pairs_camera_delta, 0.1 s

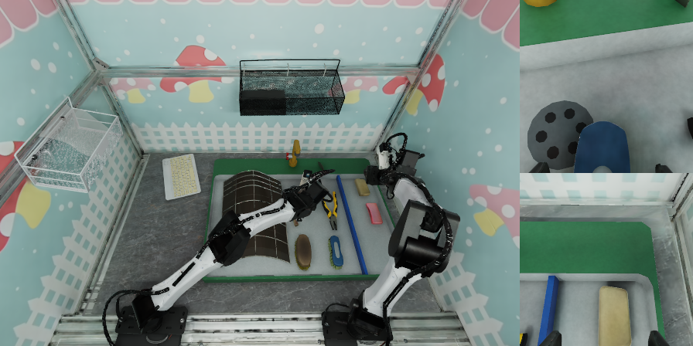R 435 -4 947, -2 -18 98, 100 -1 2, 56. L 177 89 1019, 16 -17 97, 98 18 -13, 64. Camera 878, 2 -64 -77

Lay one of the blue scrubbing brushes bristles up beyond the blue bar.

R: position x=+0 y=+3 z=+3 rotation rx=-0.4 ry=-0.2 rz=+0.2 grip=+1 | L: position x=+0 y=+0 z=+0 grip=-7
